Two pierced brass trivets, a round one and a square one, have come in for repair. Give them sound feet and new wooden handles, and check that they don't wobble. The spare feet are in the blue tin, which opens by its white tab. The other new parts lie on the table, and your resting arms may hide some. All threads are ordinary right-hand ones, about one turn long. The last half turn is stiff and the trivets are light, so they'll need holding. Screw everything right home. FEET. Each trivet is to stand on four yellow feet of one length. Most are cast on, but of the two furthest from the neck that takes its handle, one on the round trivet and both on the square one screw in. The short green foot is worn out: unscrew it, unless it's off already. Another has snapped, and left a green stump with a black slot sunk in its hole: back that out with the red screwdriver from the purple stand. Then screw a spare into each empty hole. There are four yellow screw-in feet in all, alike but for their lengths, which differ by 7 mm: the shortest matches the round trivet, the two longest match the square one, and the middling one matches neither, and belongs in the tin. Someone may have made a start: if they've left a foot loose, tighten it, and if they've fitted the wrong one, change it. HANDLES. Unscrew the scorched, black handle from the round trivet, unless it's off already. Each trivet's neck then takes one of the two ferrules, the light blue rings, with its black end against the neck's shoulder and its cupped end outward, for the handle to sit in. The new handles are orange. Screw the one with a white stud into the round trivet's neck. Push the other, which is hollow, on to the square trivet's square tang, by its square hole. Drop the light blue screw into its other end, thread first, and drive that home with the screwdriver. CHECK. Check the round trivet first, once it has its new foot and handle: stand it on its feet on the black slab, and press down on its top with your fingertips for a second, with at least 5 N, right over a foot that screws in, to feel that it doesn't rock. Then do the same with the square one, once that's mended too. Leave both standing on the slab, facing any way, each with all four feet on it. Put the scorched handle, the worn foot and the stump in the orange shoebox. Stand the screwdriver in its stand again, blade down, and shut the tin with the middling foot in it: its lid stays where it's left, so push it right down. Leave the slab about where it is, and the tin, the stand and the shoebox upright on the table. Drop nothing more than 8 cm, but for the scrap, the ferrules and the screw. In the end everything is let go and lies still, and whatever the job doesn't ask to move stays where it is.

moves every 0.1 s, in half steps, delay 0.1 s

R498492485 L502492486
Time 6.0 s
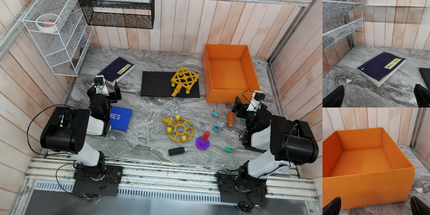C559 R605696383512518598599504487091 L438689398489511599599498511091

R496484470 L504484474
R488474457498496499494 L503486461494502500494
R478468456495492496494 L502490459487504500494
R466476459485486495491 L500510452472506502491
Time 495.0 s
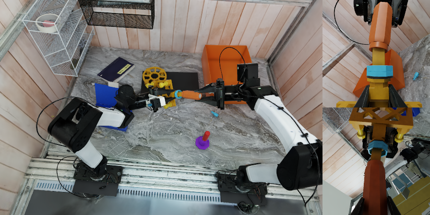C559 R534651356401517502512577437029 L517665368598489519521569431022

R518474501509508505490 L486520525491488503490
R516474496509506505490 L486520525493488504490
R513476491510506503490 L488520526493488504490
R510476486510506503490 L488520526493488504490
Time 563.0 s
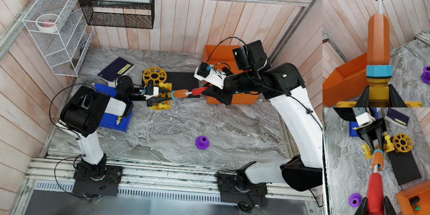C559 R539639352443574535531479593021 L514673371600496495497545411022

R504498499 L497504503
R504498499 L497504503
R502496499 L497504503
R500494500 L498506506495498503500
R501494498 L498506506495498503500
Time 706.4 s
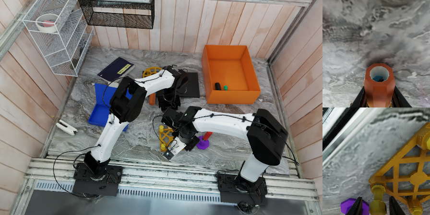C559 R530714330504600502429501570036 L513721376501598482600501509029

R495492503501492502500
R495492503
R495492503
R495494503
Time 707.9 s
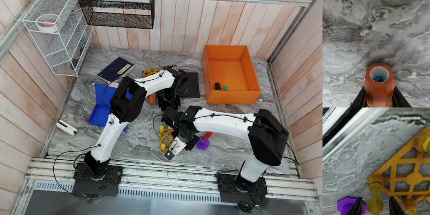C559 R529713331502600503426500567036 L513721376501598482600501509029

R502500499500492500495
R502502499500494500493
R502504499498494499493
R502504499498496499493
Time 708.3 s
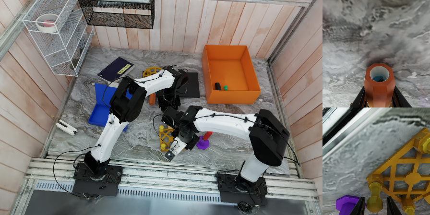C559 R529712331502600503424499565027 L513721376501598482600501509029

R503504497498496499493
R501504496498498499493
R501504496498498499493
R501504496498500499493
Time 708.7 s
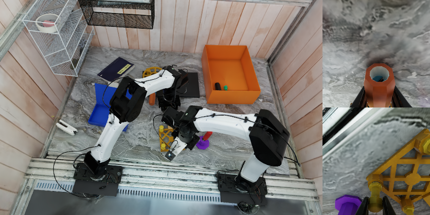C559 R529712331502600503423500564020 L513721376501598482600501509029

R502504499498500499495
R501504496498500499495
R501504496499546502506
R501506498499592502500
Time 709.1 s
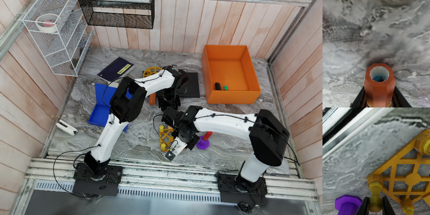C559 R529712331502600503425499566019 L513721376501598482600501509029

R502506499499630504500
R502506499499650504500
R501506498499662504500
R501508498499670504500
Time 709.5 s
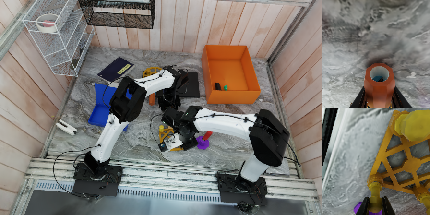C559 R529712331502600503477498597019 L514721376501598482600500509029

R502508499501672504500
R502506499501674504500
R502506501501674504500
R502506501501674504500
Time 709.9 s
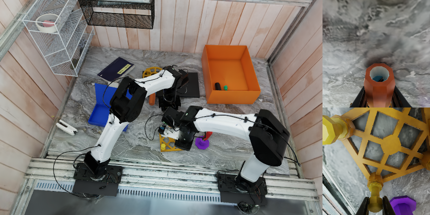C559 R528713331501600502553498585019 L514721375501598482600500508029

R502506501501674504500
R502506501501674504500
R502506501501674504500
R502506499501674504500
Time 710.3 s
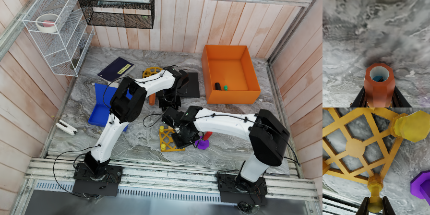C559 R528713331501600502598499521019 L514721375501598482600500508029

R502506499501674504500
R504508499501674502500
R504506499501630502518
R502506499500584500518
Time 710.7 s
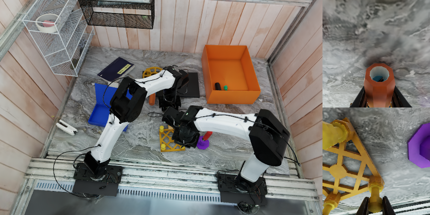C559 R529713331500600501585500448026 L514721375501598482600500508029

R502506501502546501511
R501504504502526499500
R501504504502514499500
R503504505503510497500
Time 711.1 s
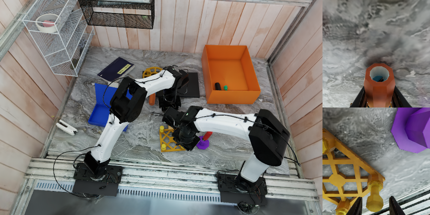C559 R529713331500600500575500433036 L514721375501598482600500509029

R503502505503460497500
R503502505504412495500
R503502505504372495500
R503502505504350493500
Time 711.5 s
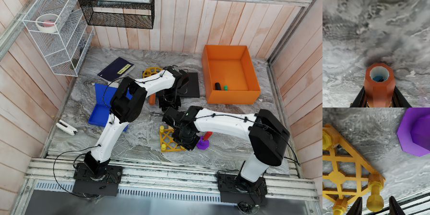C559 R528713331500600500589500454036 L514721375501598482600500509029

R503502505504340493500
R503500505504334493500
R503500503502332492500
R503500503502330492500
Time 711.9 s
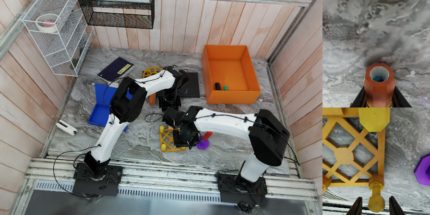C559 R528713331500600500597500526036 L514721375501598482600500509029

R503500503502328492500
R503500503502328492500
R501500502502328494500
R501500502502328494500
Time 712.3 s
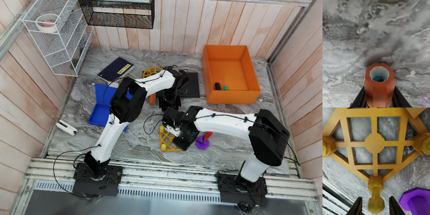C559 R528713331501600501550499587036 L514721375501598482600500509029

R501500502500328494500
R501500502500328494500
R502500501500330494500
R500500500500330494500
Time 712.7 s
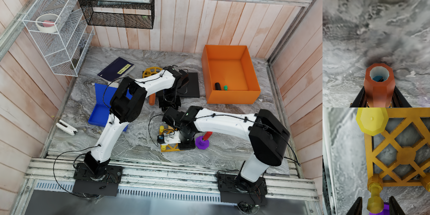C559 R529713331501600502473499596036 L514721375501598482600500509029

R500500500500374494500
R500500500499418496500
R500500500499454498500
R500500500499474498500
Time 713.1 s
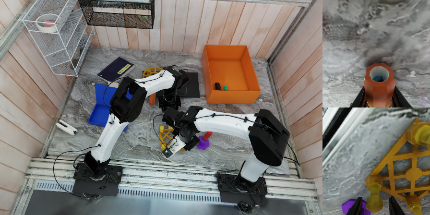C559 R529713331502600503432499574036 L514721375501598482600500509029

R500500500499484498500
R500500500499488498500
R500500500498492499500
hold
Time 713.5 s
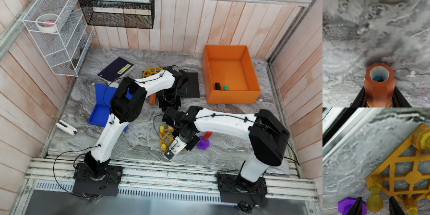C559 R529713331502600503427499569036 L514721375501598482600500509029

hold
hold
hold
hold
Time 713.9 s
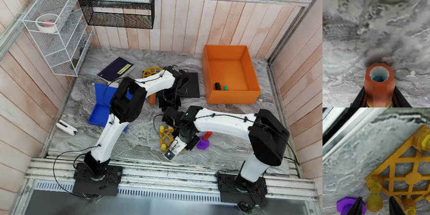C559 R529713331502600502426500568036 L514721375501598482600500509029

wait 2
R497500495500514500500
R498500493500526500500
R498500493500524500495
R497500495500518500495
